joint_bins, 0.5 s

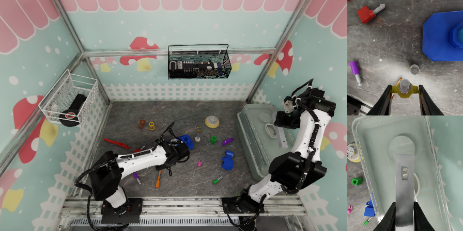R joints -34 97 112 -84 -9 -18, 315 -484 280, 38 -9 -92, -24 -97 0, 24. L joints -59 94 66 -65 -22 -79, 197 107 88, 29 23 -93, 37 -92 -11, 37. Camera -115 47 883, 63 -1 -78, -1 -100 0

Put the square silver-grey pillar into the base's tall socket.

128 128 127 129 128 128 29 125 162 174 114 170 144 68
